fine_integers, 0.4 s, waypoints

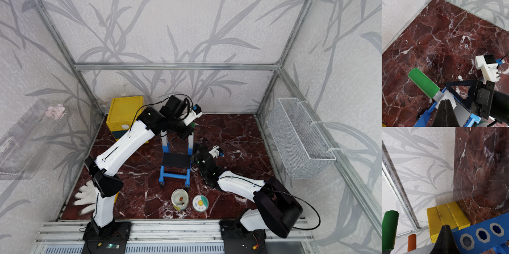R 354 -99 181, 93 21 -30, -31 2 -95, 0. L 352 -70 306, 37 -53 -76, -82 -57 -1, 0. Camera -119 -61 903, 63 -1 -77, -1 -100 1
35367,-9892,18114,-14855,12988,-8502,0,35157,-7033,30609,23776,-12475,8805,0

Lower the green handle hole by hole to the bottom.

34894,-8457,17937,-14976,12672,-7908,0,34963,-6818,28595,23954,-12550,8438,0
